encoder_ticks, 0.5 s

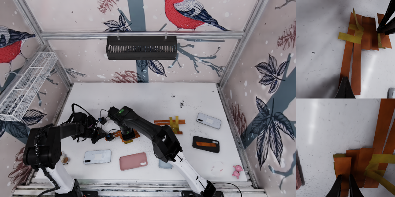R joints 51 144 132 -78 1 -59, 306 72 34, 0 0 -100, 94 35 0, 16. L joints 6 105 49 -21 46 55, 330 210 16, 22 -69 -68, -86 -47 20, 0. Camera -103 -53 912, 62 1 -78, 0 -100 -1
2633,3684,3546,1164,2061,1373,16,2111,3239,2611,1814,2573,2679,0

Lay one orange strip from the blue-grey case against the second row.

2634,3687,3543,1163,2062,1363,10,2113,3244,2602,1812,2556,2676,0
